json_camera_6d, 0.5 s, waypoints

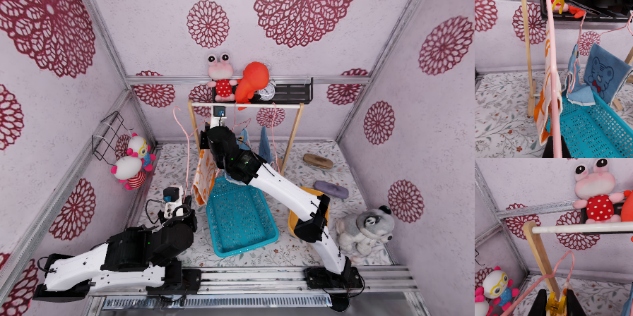R -97 -113 688, -34 -66 67, 92 -8 38, 18. L -152 131 612, 17 -56 81, 99 8 -15, 3. Camera 896, 0 -64 -76
{"right": {"position": [-0.097, -0.113, 0.688], "rotation": [0.195, -0.747, -0.635, 0.921, -0.084, 0.381], "gripper": 0.018}, "left": {"position": [-0.152, 0.131, 0.612], "rotation": [-0.020, -0.824, -0.566, 0.985, 0.080, -0.152], "gripper": 0.003}}

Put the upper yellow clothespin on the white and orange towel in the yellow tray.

{"right": {"position": [-0.078, -0.104, 0.681], "rotation": [0.201, -0.747, -0.634, 0.916, -0.086, 0.391], "gripper": 0.013}, "left": {"position": [-0.152, 0.131, 0.612], "rotation": [-0.018, -0.824, -0.566, 0.985, 0.082, -0.150], "gripper": 0.000}}
